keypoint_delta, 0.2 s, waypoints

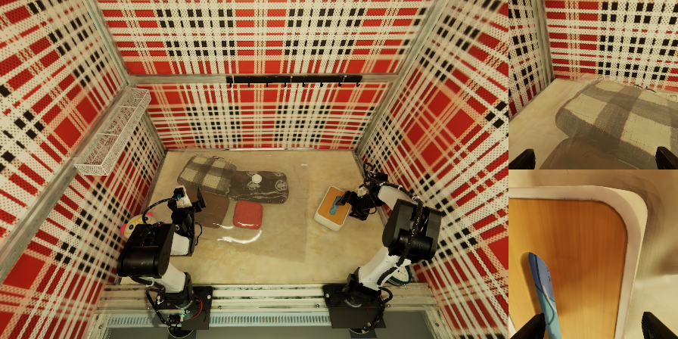R 411 833 454, -34 91 23, 76 41 -50, 74. L -285 746 485, -19 6 98, 98 -6 20, 92. Camera 892, 0 77 63, 100 0 0

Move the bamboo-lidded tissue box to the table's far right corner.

R496507498504504496496499498 L500500500
